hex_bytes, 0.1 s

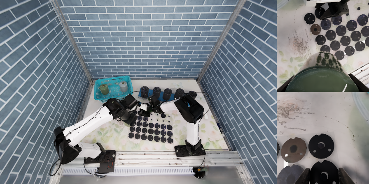R 13 866 476, -71 69 14, 20 1 98, 44. L -69 682 331, 16 95 26, 85 0 -52, 78. Camera 883, -1 78 63, 100 1 0

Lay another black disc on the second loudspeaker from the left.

88781E7827E581F7E7950800800800800800800430
